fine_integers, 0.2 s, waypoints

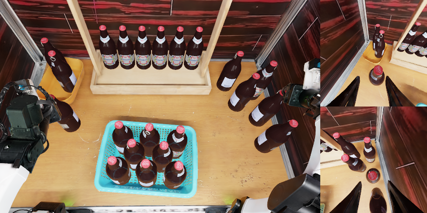R 377 -492 275, 70 -12 -71, -17 -99 0, 57. L 335 343 264, 82 31 -48, 35 -94 0, 56. Camera -7 -12 867, 48 -4 -88, -1 -100 3
37652,-49166,27532,28368,-2449,11735,5691,33508,34318,26429,-25165,-4622,-14872,5578

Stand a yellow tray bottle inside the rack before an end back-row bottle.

37637,-49139,27503,28386,-2450,11726,5662,34526,33798,27335,-25877,-829,-17046,5676
